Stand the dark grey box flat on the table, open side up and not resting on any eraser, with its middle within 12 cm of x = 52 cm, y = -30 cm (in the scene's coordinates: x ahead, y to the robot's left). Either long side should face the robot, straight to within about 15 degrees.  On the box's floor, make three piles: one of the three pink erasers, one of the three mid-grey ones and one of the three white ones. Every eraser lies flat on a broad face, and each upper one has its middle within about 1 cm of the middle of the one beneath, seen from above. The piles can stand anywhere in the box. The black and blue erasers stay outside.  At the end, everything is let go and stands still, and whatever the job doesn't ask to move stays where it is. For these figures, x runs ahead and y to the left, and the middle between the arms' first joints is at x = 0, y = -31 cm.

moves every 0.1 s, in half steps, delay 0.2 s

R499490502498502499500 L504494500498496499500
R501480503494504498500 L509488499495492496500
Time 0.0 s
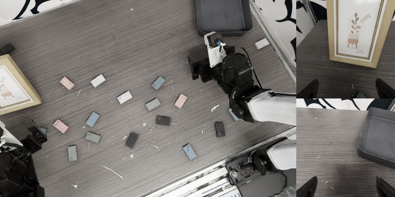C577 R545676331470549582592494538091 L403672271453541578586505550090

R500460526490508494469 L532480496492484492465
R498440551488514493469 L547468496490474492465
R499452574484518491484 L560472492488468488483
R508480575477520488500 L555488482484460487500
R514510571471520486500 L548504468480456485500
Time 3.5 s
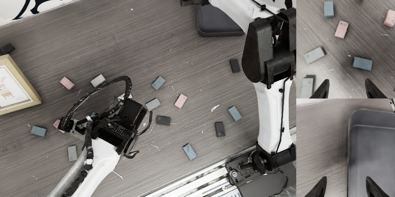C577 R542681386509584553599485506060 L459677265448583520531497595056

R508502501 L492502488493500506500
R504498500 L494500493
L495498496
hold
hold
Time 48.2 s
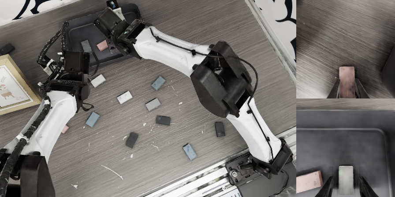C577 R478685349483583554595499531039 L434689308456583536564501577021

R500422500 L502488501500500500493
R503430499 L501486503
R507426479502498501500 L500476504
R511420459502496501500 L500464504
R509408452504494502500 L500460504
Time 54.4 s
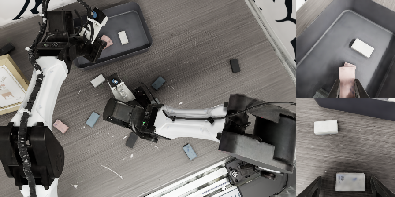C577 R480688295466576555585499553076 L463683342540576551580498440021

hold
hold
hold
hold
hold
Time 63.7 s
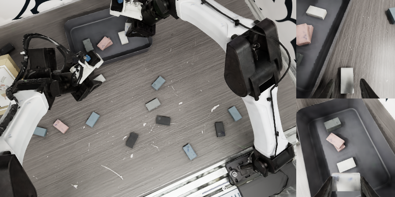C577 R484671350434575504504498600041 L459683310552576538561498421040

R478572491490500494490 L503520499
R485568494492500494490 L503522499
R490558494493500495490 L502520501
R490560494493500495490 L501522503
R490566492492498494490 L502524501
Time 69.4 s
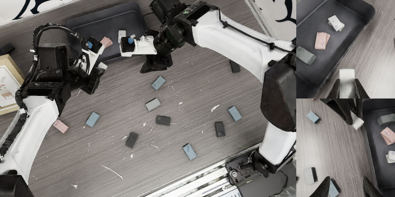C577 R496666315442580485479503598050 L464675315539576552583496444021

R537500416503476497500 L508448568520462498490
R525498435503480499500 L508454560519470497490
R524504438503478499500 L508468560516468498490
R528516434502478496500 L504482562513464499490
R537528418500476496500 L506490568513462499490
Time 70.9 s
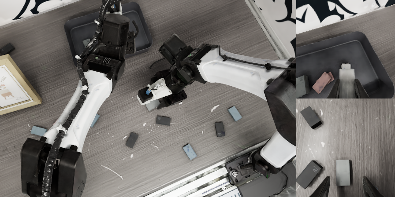C577 R506684292449582473453500588050 L480669345498565576600499503021

R504520491497494497500 L480530522507456503490
R505520489496494494500 L476526516505466504490
R507520488496494494500 L484526506503476503490
R505518489496496494500 L485518505506482502490
R504510491 L486514507507486503490
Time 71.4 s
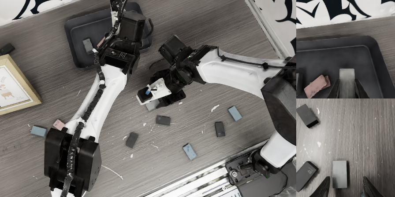C577 R505686293448582474452498588050 L479675349482564574597500524021

R504504495 L488516508507488503490
R503502497 L490518509506490502490
L491526507506492502490
L492530508506492502490
L492524508506492502490
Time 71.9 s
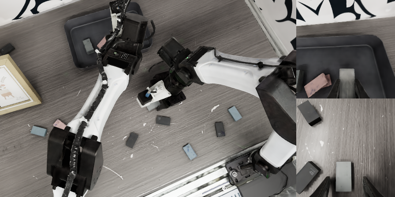C577 R506687291450582472451500587050 L478676348478564574596501528021

L493522506504494502490
L493518506503494503490
L493514506504494502490
L493514506504494502490
L493512506504494502490
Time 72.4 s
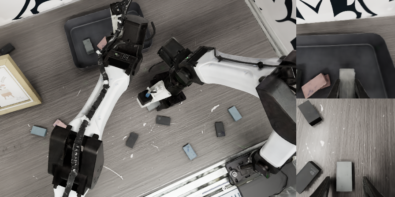C577 R506688291450582472451500587050 L478678349478564574596500529021

L493510506503496503490
L496504505
L498496504
L498490504
L500490504
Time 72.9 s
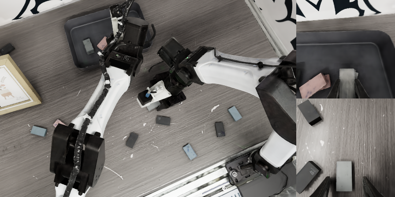C577 R506688291451582472451500587050 L477681349475563573595502531021

L501492503
L500494500
L502494501
L502494501
L502494501
L502494501
L500494500
L500496500
L500496500
L500496500
L500496500
L500496500
L500496500
hold
L500496500
L504496502
L506496500
L508494501
L509500499
L508506497
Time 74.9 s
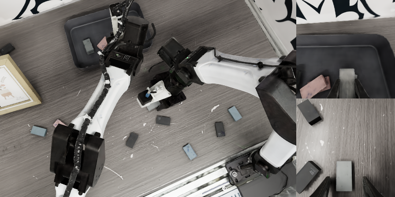C577 R506688291451582472451500587050 L478679350475562575595501531021

L503512497
L500516496
L498516495
L498518495
L498518495
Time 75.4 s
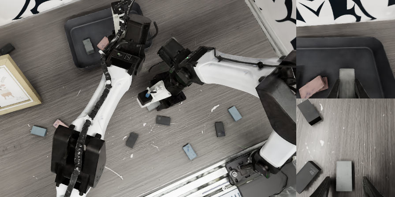C577 R506688291451582472451500587050 L479677350476561575595500531021

L497518497
L497516497
L499516497
L499514497
L498512499
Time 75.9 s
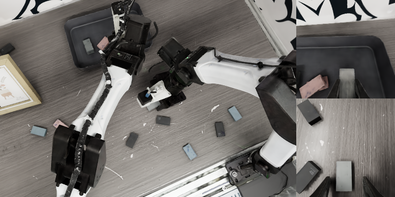C577 R506688291451582472451500587050 L479678350476562575595501531021

L498506499
hold
hold
hold
hold
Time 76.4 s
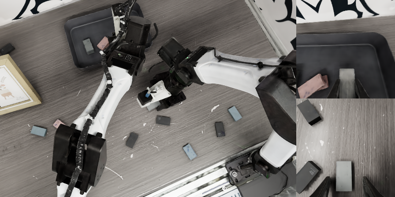C577 R506688291451582472451500587050 L479680349475562574595502531021

hold
L500496500503500499520
L500494500503500499520
L500484500504500500514
L500474500506500500500
L500444500514500504500
L502410501522500505500
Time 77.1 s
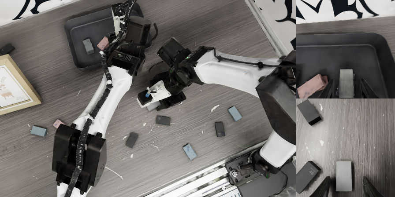C577 R506688291451582472451500587050 L479680350475562574595502531040

L503402503522500505500
R500500500500500500464 L489384485521496502500
R500500500500500500464 L473384465517492501500
R500500500500500500482 L468400458511492500500
R500500500500500500493 L461416453510488498516
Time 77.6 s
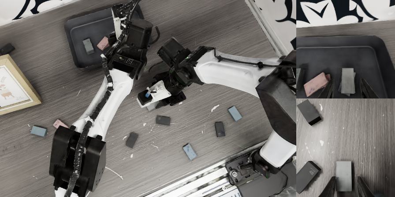C577 R506688291451582472451500587027 L478676347472559576594503533040

R500498500500500500493 L456438445509486495516
R500498500500500500493 L448460428504484495508
L459462448506486496500
R500494500 L459454452509486495500
R500490500 L455452446509484493500
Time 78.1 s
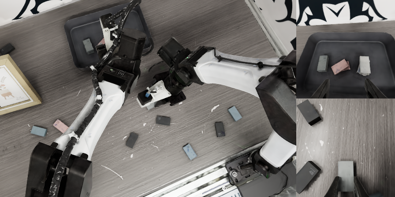C577 R506688291451582472451500587021 L471670334466560573592505538055

R500486500 L445456429507482494500
R503488499 L454454448509484495500
R503478497 L451454451509482493500
R503468497499502502490 L447462445507482494500
R503458497499504502490 L438470426502480494500
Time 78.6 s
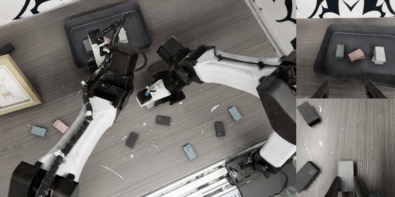C577 R505687292451582472451500587021 L465668323461561570589505545055

R503458499 L448468443504484495500
R497446503500512504490 L448468443504484495500
R493440506500520504490 L445472436502482496500
R491432507500526504490 L437478422500480496500
R493444506500522504490 L448476437501484498500
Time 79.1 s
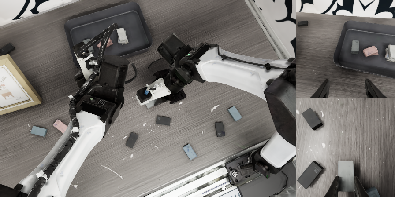C577 R505683292450582473454501589021 L457667312457562566585502553055

R486452512500524504490 L448478437501484498500
R481458518498526504490 L447482430499482497500
R472454525500530504490 L438488415497480497500
R475454524504524506490 L446484432499484497500
R468456530506524507490 L448484433499484497500
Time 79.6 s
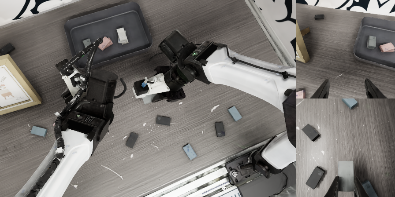C577 R503676293446581478467503594021 L449666299452563561579502561055

R464462535505526509490 L448488428499482497500
R456464542505530509490 L441492414494480498500
R465472537505524509490 L450490429496484498500
R462480538506526507490 L451502432496484498500
R461490542504528506490 L452520428496482498500
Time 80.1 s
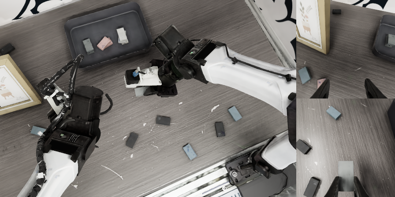C577 R498671297442580487482503598021 L440665287448565555573501568055

R453494545504532506490 L445534418494480498500
R448492552506534507490 L456550438493478495500
R447490554505536509490 L471562462497478492500
R448486556507536509490 L484570482498480490500
R441486562507540509490 L489588485492484488500
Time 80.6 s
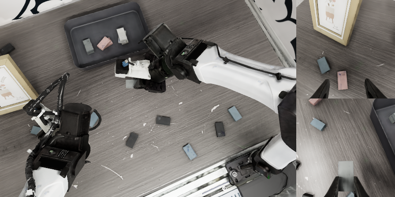C577 R491670303440580497498503600021 L432671275444568547566502575055

R435486568507546509490 L491592485489488485500
R428486574508550512490 L494574489492494484500
R427486576508552512490 L498560490493498486500
R430484579510554513490 L499536491496500490500
R429482581510554513490 L499524491497500492500
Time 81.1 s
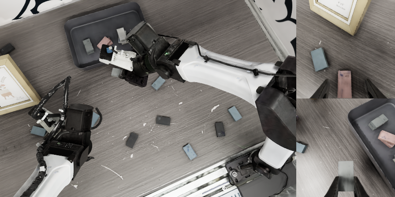C577 R479671312439578512521502598021 L431685274444573539559502580055

R432482580511554511490 L498516488496500494500
R432482580511556511490 L497514486493498495500
R434482579511556511490 L496514483493498495500
R440486577511556511490 L496514483493498497500
R445490574510556508490 L496514483493500497500
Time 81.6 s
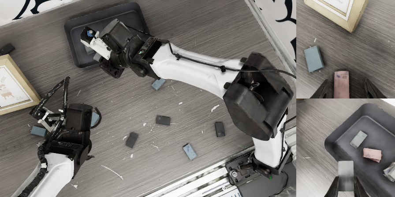C577 R465671323442576531549501587021 L431687275447574540559499580055

R451496570508554506490 L497512486494500500500
R470498555507542503490 L498508488
R483508545506540500490 L500502496
R493516538506540500490
R488518538508538501490
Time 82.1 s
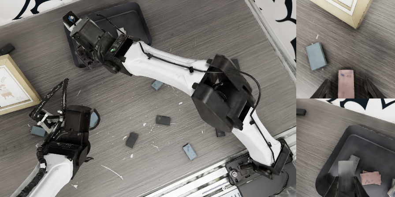C577 R452671334450572548570501571021 L431689273447576538559501581055

R495522526508530501490
R502520520508522501490
R507514518507518503490
R505510519507514503490
R504512517507512503490
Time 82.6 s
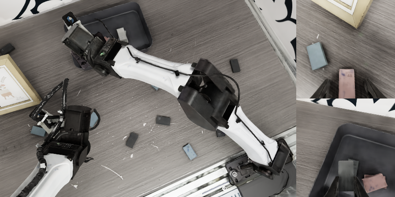C577 R450676337459572556580500559021 L431689272447576537559501581055

R503518514507510503490
R501518513507508503490
R501516513508506501490
R500514511508506501490
R502510512506506500490
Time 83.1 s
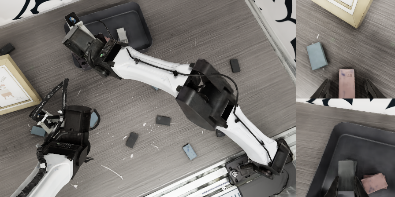C577 R450678337460571558583501556021 L431689272447576537559501581055

R502506512506504500490
R502506512506504500490
R502504512508504501490
R502504510506504500490
R501504507
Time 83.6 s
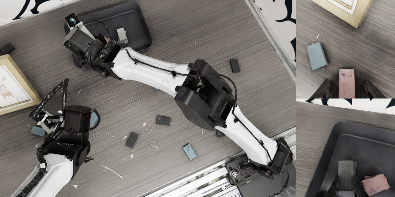C577 R450678338461571558583500556021 L431689272447576537559501581055

R500502504
hold
hold
hold
hold
